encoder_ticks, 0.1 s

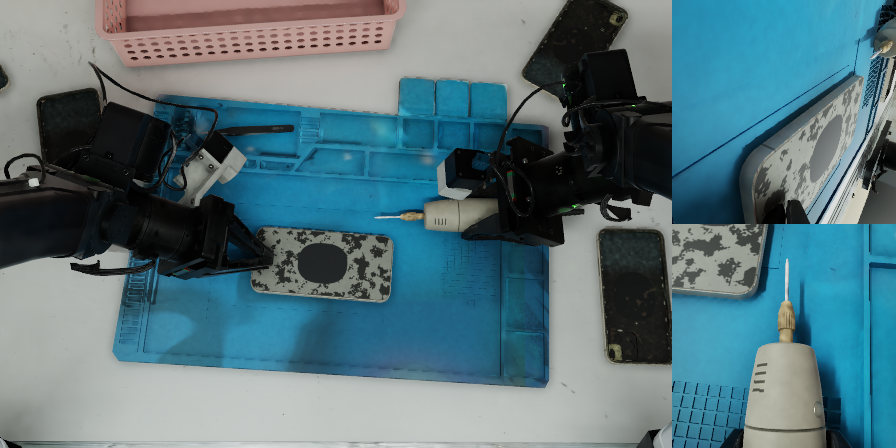R joints 6 107 54 -32 -40 -81, 291 -154 21, -2 65 -76, 100 1 -2, 35. L joints -21 107 42 -8 52 -23, 243 71 21, -10 -80 -59, -6 -58 81, 0. Camera -5 -6 859, 32 0 -95, 0 -100 0
2121,3271,2662,1681,1589,1130,35,1812,3260,2531,1956,2642,1782,0

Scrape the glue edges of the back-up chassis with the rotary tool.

2129,3223,2694,1605,1596,1142,0,1813,3264,2531,1960,2616,1777,0
